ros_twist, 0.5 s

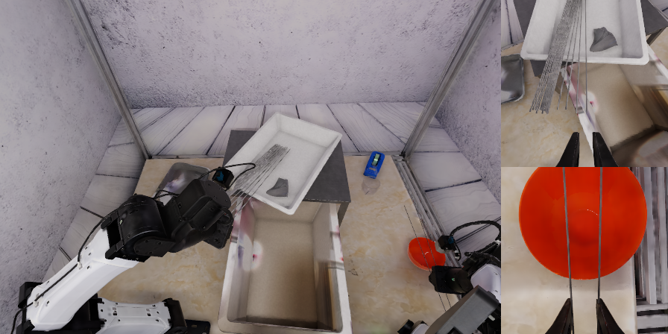R 190 -442 57, 37 0 -93, -1 -100 -1, 26. L 176 152 351, 64 -27 -72, -40 -92 -1, 12. Camera -150 43 883, 67 9 -74, 9 -100 -4

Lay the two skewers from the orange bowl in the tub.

right_twist: {linear: {x: 0.000, y: 0.000, z: 0.000}, angular: {x: 0.00, y: 0.00, z: 0.00}}
right_gripper: {position: 0.012}
left_twist: {linear: {x: 0.000, y: 0.000, z: 0.000}, angular: {x: 0.00, y: 0.00, z: 0.00}}
left_gripper: {position: 0.011}
